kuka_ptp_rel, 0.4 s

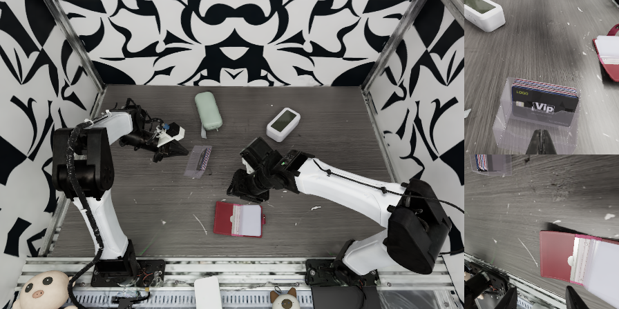R joints 48 88 61 -37 -17 57, 201 -2 122, 5 51 -86, -7 -85 -52, 41. L joints 3 117 79 -56 59 96, 357 167 96, -3 -86 -50, -100 2 3, 0. Camera -93 18 839, 51 -1 -86, 0 -100 1

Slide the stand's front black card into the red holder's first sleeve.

R: PTP_REL {A1 -1.24, A2 9.12, A3 11.87, A4 -3.43, A5 1.13, A6 0.50}
R: GRIP(40.0)
L: PTP_REL {A1 0.22, A2 0.19, A3 0.51, A4 -0.69, A5 -0.02, A6 0.40}
